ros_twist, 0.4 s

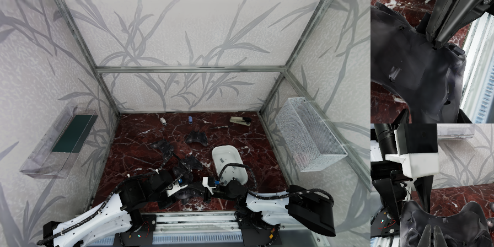R 116 32 200, 17 98 5, 99 -17 -4, 2. L 93 110 175, 17 -49 -85, -93 -36 2, 51. Camera -82 64 912, 62 -2 -79, -2 -100 0

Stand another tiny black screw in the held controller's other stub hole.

right_twist: {linear: {x: -0.003, y: 0.000, z: -0.004}, angular: {x: -0.02, y: 0.02, z: 0.00}}
right_gripper: {position: 0.000}
left_twist: {linear: {x: 0.000, y: 0.000, z: 0.000}, angular: {x: 0.00, y: 0.00, z: 0.00}}
left_gripper: {position: 0.010}
